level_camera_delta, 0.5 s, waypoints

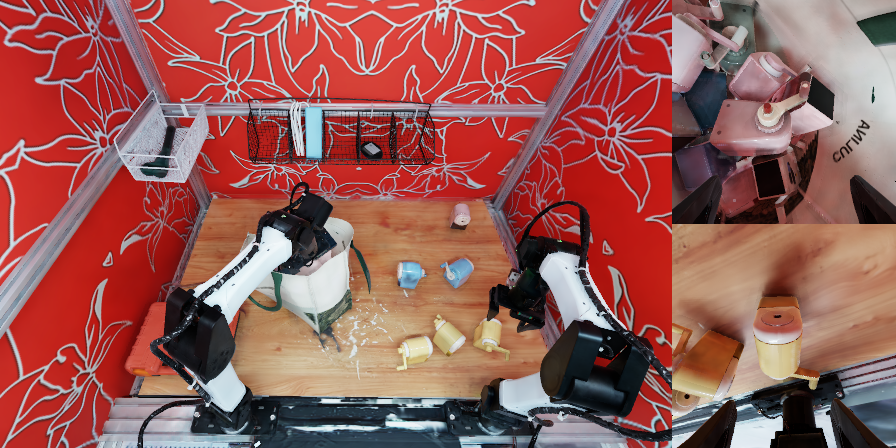R 425 743 321, -7 98 -17, 91 0 -40, 66. L -64 687 485, 6 91 41, 81 -29 52, 91. Camera 880, 0 76 65, 100 0 0

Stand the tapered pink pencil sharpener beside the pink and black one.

R500500500500500500501 L475561505506503507501
